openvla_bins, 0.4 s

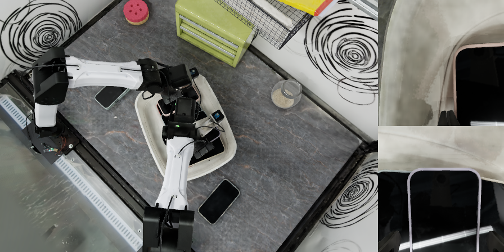R 34 35 854, 31 7 95, 54 81 -23, 93. L -58 -137 926, 19 -6 98, 45 89 -4, 0. Camera 902, 0 -24 -97

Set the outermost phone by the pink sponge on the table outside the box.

128 128 128 127 128 128 255 128 129 128 128 128 128 0
